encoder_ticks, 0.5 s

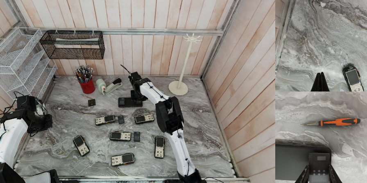R joints 26 139 120 -52 8 20, 505 -86 41, 34 3 -94, 8 -100 0, 34. L joints 16 70 56 -54 0 -1, 262 384 140, 35 11 -93, 29 -96 0, 0. Camera -120 -73 870, 64 -1 -77, -1 -100 0
2347,3631,3416,1461,2137,2271,34,2228,2844,2682,1438,2052,2042,0

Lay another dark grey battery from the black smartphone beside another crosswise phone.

2386,3440,3184,1534,2144,2292,29,2228,2844,2682,1438,2052,2042,0
